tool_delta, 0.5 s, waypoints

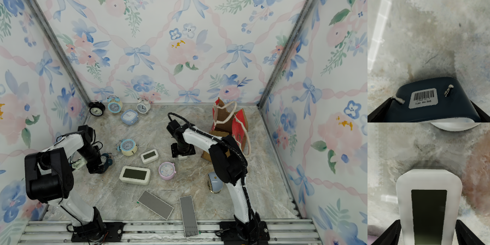R 2 853 467, -2 99 10, 98 0 19, 71. L -428 847 405, -1 100 1, -49 -1 87, 86. Camera 877, 1 78 63, 100 -1 0

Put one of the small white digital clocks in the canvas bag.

R500500500500500500467 L499499500501499498506
